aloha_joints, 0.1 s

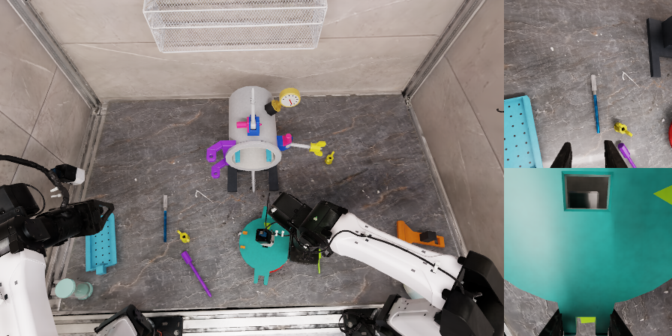R joints 49 91 60 -57 0 -32, 184 -100 73, 2 3 -100, 98 -17 1, 37. L joints 33 66 62 -63 30 20, 259 364 205, 55 -26 -79, 0 -95 30, 24. Camera 33 30 838, 45 -2 -89, -4 -100 0
[0.568, 1.153, 1.083, -1.103, 0.518, 0.356, 0.26, 0.850, 1.583, 1.053, -1.000, -0.001, -0.557, 0.40]

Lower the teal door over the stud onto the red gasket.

[0.568, 1.153, 1.083, -1.103, 0.518, 0.356, 0.26, 0.848, 1.592, 1.010, -0.959, -0.006, -0.559, 0.28]
